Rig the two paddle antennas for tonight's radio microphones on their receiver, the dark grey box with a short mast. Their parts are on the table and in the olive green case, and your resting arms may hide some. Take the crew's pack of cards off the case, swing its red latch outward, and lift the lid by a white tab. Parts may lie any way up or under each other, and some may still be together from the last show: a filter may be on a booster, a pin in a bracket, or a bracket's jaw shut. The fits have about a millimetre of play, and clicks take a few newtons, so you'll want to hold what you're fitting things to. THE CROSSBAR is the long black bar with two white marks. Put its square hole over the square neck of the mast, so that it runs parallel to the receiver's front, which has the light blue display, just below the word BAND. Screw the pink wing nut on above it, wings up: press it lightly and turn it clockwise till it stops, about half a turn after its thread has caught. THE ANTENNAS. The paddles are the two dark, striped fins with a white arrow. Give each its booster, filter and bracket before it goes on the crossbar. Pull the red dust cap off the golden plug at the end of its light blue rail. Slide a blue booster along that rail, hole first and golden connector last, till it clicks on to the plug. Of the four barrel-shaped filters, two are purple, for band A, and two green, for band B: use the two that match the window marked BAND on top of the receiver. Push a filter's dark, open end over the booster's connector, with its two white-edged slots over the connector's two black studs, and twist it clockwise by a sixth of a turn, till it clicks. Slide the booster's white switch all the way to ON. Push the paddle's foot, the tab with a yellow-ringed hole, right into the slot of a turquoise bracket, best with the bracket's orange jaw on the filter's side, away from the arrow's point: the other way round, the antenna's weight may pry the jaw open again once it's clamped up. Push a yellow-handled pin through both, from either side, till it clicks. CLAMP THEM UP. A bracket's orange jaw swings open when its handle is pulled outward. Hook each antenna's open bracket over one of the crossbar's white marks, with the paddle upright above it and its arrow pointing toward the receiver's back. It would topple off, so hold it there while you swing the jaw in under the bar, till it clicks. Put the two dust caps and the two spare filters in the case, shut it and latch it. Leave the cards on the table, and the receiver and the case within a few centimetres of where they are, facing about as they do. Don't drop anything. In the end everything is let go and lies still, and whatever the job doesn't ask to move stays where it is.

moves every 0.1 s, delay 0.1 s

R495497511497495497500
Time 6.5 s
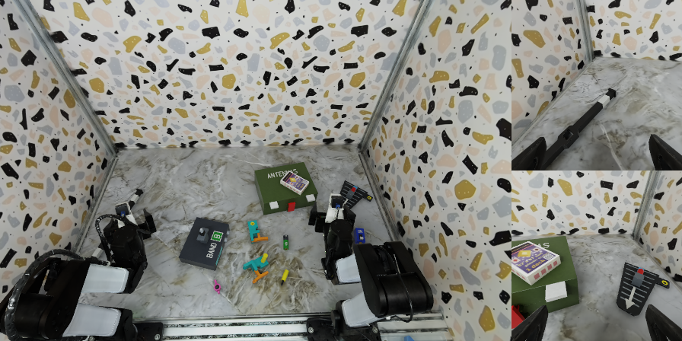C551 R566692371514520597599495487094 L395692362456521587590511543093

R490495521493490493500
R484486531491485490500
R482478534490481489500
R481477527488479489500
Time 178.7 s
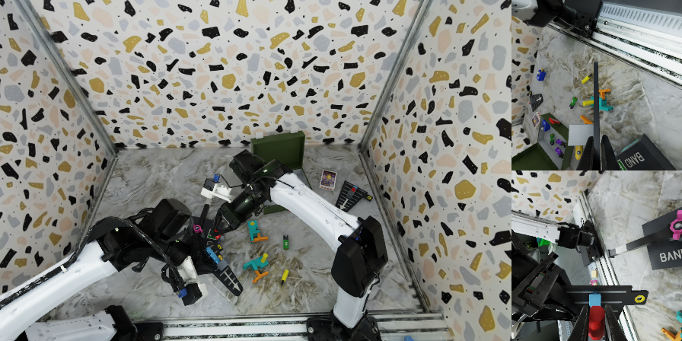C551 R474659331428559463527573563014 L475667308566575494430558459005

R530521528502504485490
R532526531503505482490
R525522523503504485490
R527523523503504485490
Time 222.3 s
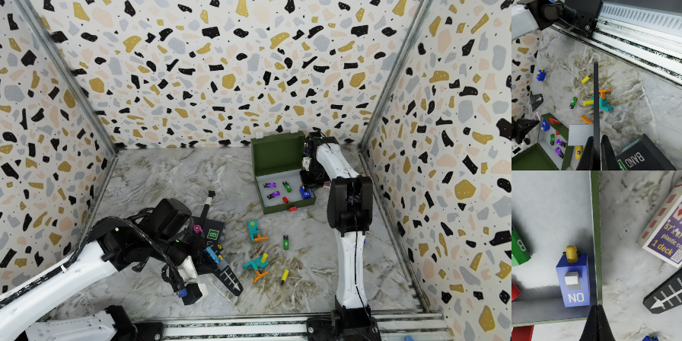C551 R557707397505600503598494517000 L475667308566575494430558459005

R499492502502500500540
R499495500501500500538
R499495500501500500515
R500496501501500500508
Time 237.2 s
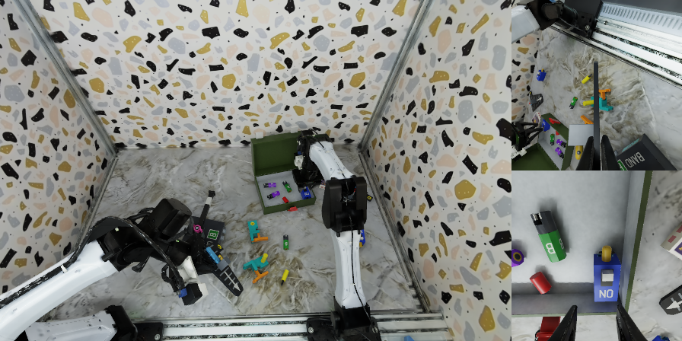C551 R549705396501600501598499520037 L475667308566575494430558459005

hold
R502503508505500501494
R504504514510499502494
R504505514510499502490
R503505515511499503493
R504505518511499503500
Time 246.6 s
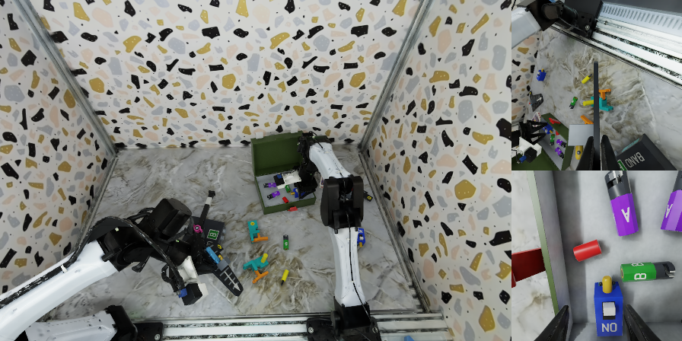C551 R544709397486599495482502598053 L475667308566575494430558459005

R499482498499524499500
R499488498498527499500
R498492497498529499500
R497495496497529499500
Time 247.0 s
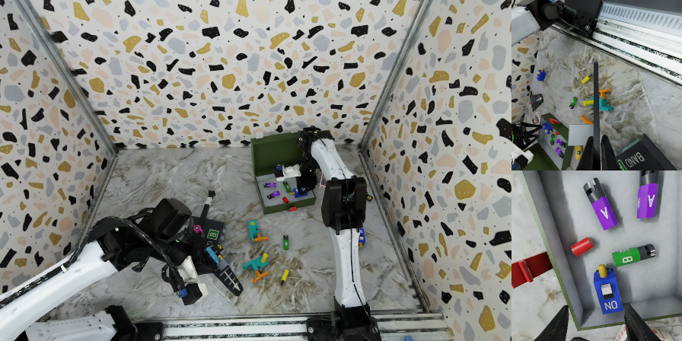C551 R544703397486599497503503600053 L475667308566575494430558459005

R497496497497530499500
R497495500499530499500
R498496499499530499500
R498495500500530499500
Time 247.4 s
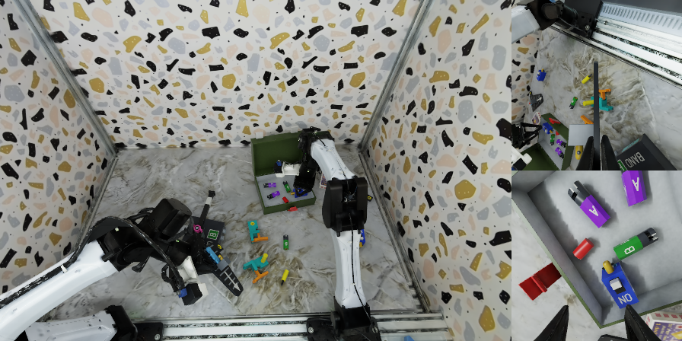C551 R544702394487599496530508595053 L475667308566575494430558459005

R497495503501530499500
R497495505501529499500
R497496506501529499500
R497497506501530499500
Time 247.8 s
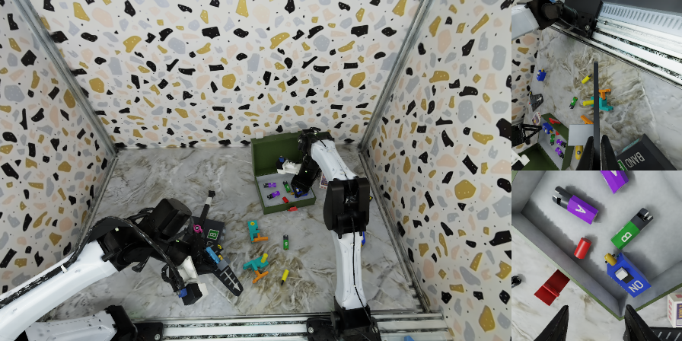C551 R544701392488599496556510583053 L475667308566575494430558459005

R498497506501530499500
R498497506501530499500
R498496508501530499500
R498496508501530499500
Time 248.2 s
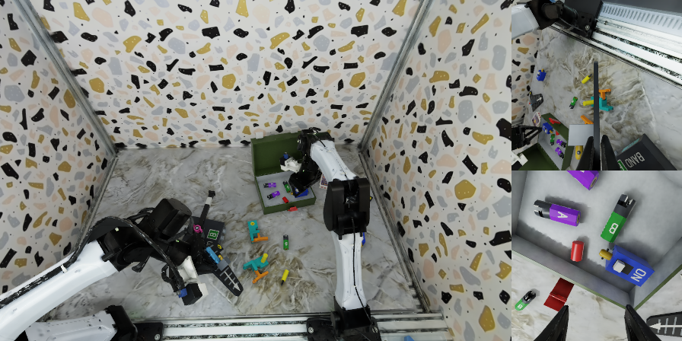C551 R544700391489599496577510563053 L475667308566575494430558459005

R498496508502529499500
R498496509502529499500
R498495509502529499500
R498495510502530499500
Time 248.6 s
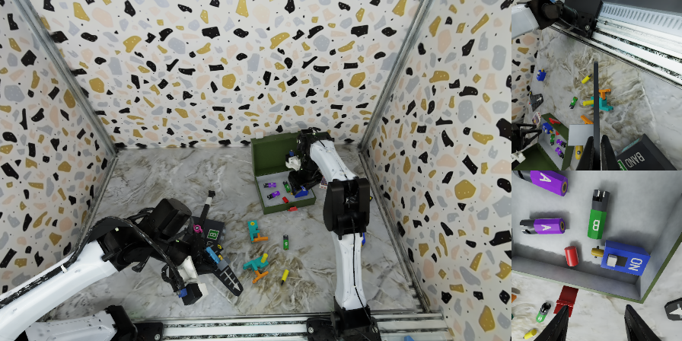C551 R544700391491600497591510540053 L475667308566575494430558459005

R498495511502530499500
R498494512502530499500
R498494513502530499500
R498495513502529499500
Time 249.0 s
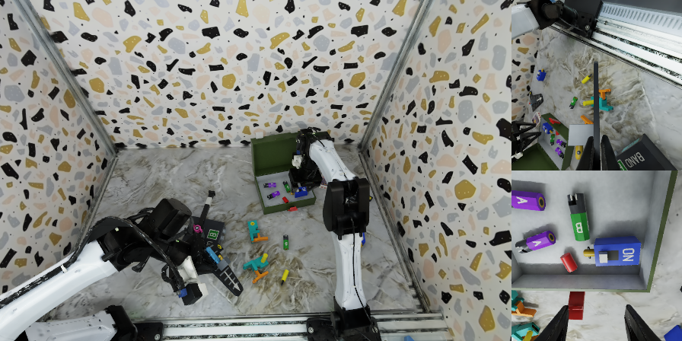C551 R544699391491600498599509512053 L475667308566575494430558459005

R499498513501529499500
R499501512501530499500
R499503513501530499500
R499507513500530498500
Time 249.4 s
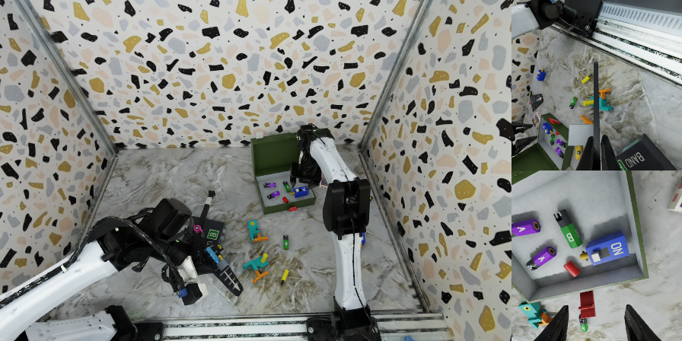C551 R544696392492600500599508485053 L475667308566575494430558459005

R499506514500530498500
R499508515500530498500
R499511513499529499500
R500513512498529499500
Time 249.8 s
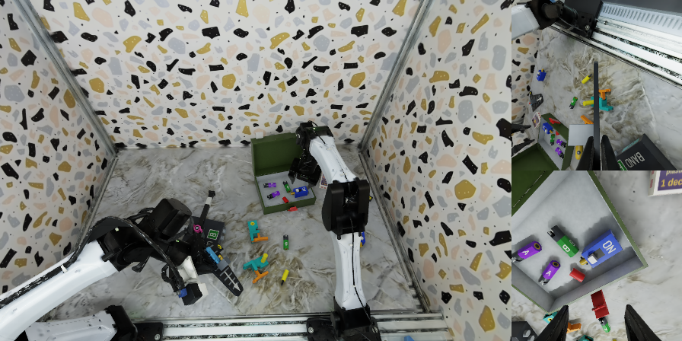C551 R544694394493600502590507458053 L475667308566575494430558459005

R500513513499530499500
R501512513499530498500
R501512513499530498500
R501512513499530498500
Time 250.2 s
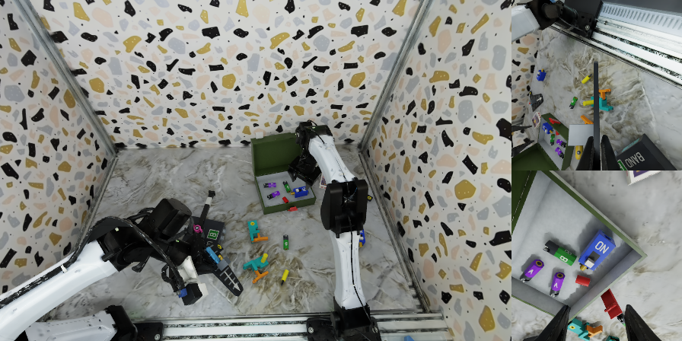C551 R544695395494600502575506434053 L475667308566575494430558459005

R501514512499530498500
R501514512499530498500
R501514512500530498500
R501514513500530498500
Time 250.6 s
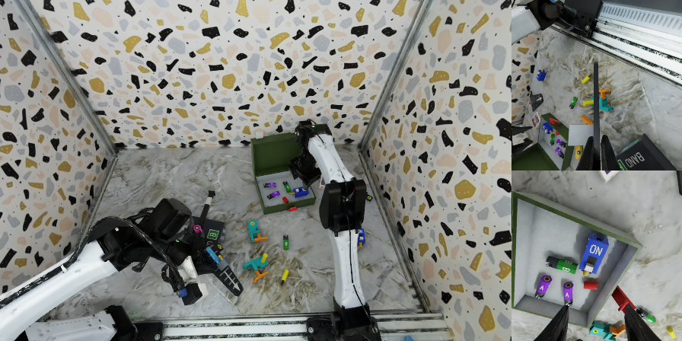C551 R544695396495600502554504416053 L475667308566575494430558459005

R500517511500524498500
R500520512500519498500
R500523511500514498500
R500525511500512498500
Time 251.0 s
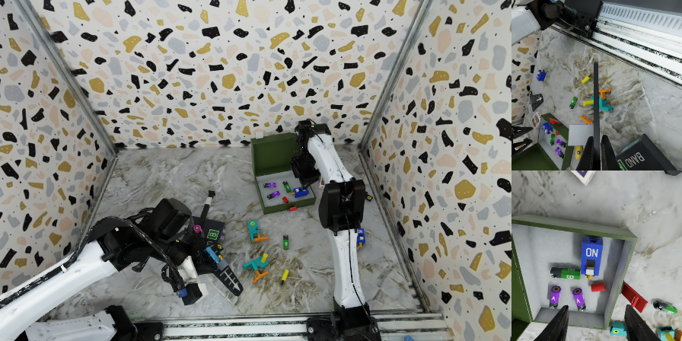C551 R544695397496600502534504406053 L475667308566575494430558459005

R500525511500509498500
R500523510500506497500
R500521510501503497500
R500520509500502498500
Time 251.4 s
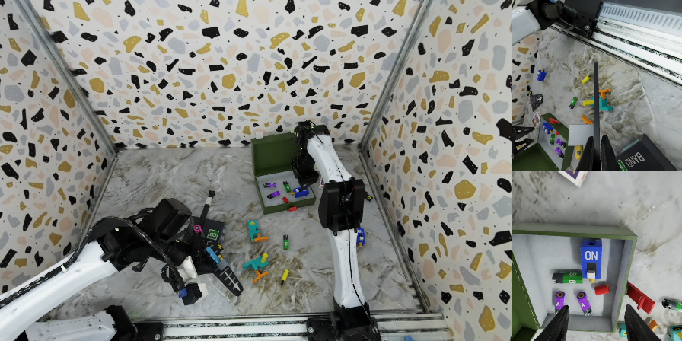C551 R544697398497600503526503403053 L475667308566575494430558459005

R501519509
R501516510
R501514509
R501507507
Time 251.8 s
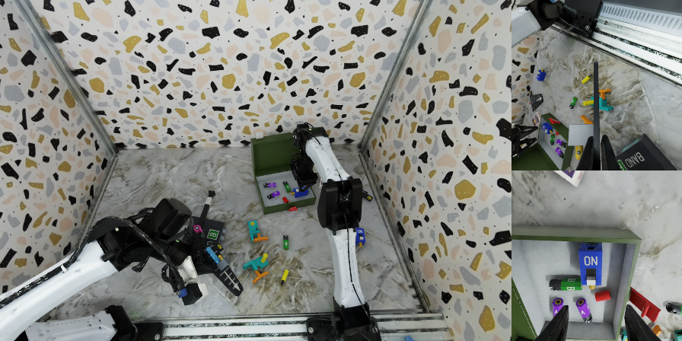C551 R544701398498600501525501403053 L475667308566575494430558459005

R500499506
R500496504
R500497502
hold
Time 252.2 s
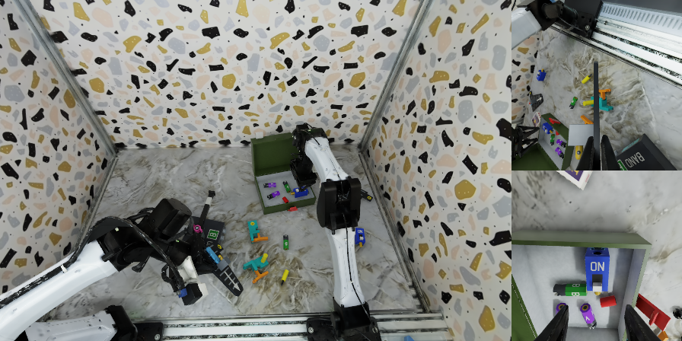C551 R544702400498600503524503403053 L475667308566575494430558459005

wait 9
R499510501
R498519504498500499500
R498519504
R499523503
R499519503
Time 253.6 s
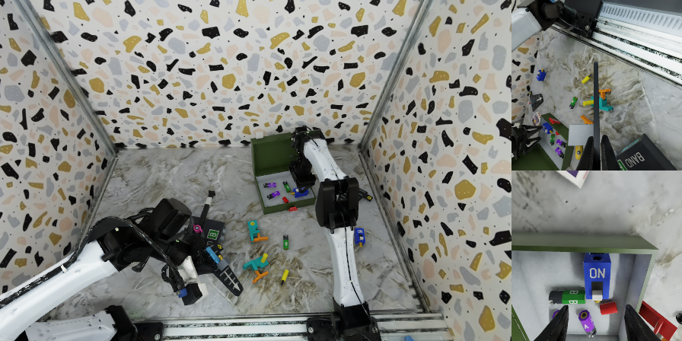C551 R544706400499600500525501403053 L475667308566575494430558459005

R499512503
R499511503
R499507505503501500500
R499507504503501500500
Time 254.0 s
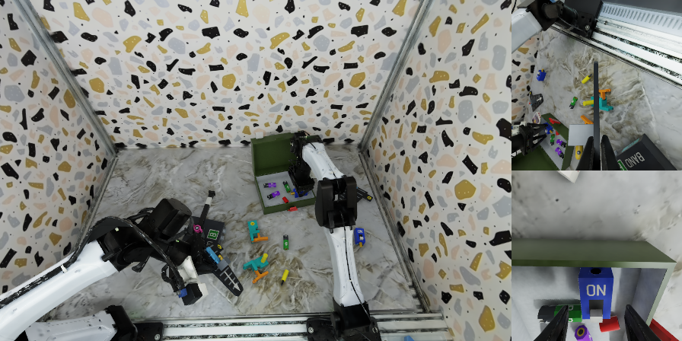C551 R544712400499600499525499403053 L475667308566575494430558459005

R500506502
R500505500
R500503500
R500500501504500500500
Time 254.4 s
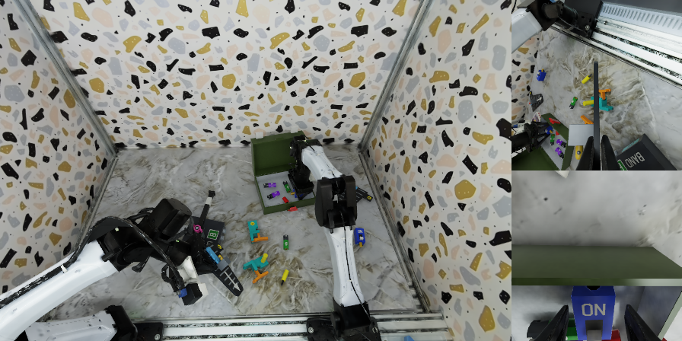C551 R544716399499600498524498403053 L475667308566575494430558459005

R499494503505500500500
R499491504505500500500
R499491504504500500500
R499491504504500500500
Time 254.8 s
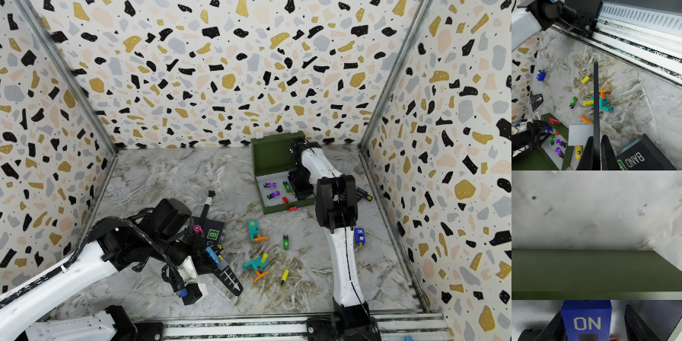C551 R544718398499600498524498403053 L475667308566575494430558459005

R499491504504500500491
R499491503503500500491
R499491502502501500482
R500492502502501500482
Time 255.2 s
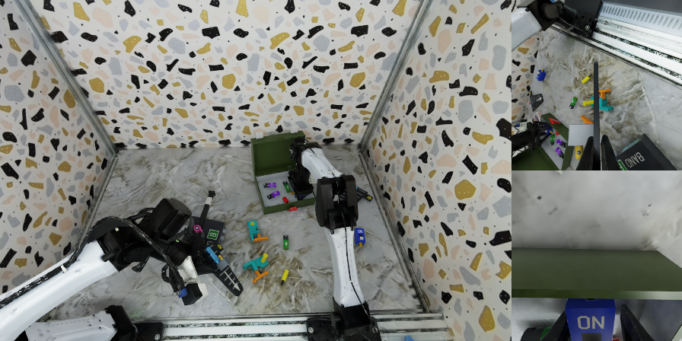C551 R544718399500600500524500403042 L475667308566575494430558459005

R500493501501501500482
R500495501501500500482
R500498500500500500482
R501499500500500500491
